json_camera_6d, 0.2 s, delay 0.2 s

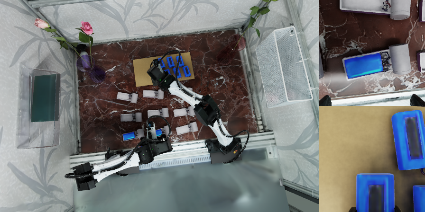R -8 -190 1116, -16 -35 92, 96 -28 6, 37. L -20 174 979, 13 -20 97, 98 -15 -16, 85. Camera 1103, 0 -16 -99
{"right": {"position": [-0.008, -0.190, 1.116], "rotation": [-0.236, -0.893, -0.383, 0.959, -0.278, 0.057], "gripper": 0.037}, "left": {"position": [-0.020, 0.174, 0.979], "rotation": [-0.176, -0.969, -0.172, 0.976, -0.148, -0.160], "gripper": 0.085}}

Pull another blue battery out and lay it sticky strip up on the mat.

{"right": {"position": [-0.006, -0.186, 1.124], "rotation": [-0.249, -0.892, -0.378, 0.959, -0.283, 0.036], "gripper": 0.000}, "left": {"position": [-0.029, 0.189, 0.985], "rotation": [-0.205, -0.970, -0.131, 0.978, -0.197, -0.071], "gripper": 0.086}}
